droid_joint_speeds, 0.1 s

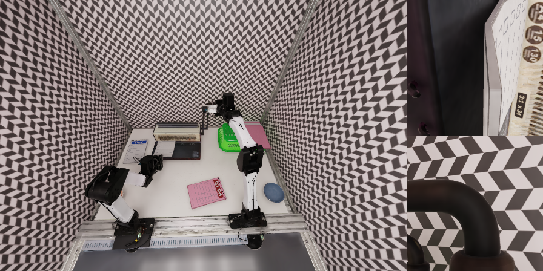R joints 9 124 128 -23 -17 -85, 618 -156 331, 84 42 -33, 38 -3 93, 24. L joints -14 99 27 48 -3 -95, 403 213 65, 89 -17 -42, 42 -1 91, 2. Camera -126 -61 883, 65 -3 -76, -5 -100 0

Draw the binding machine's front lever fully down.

[0.00, 0.00, 0.00, 0.00, 0.00, 0.00, 0.77, 0.01, 0.00, 0.03, -0.01, 0.00, -0.01, 1.00]
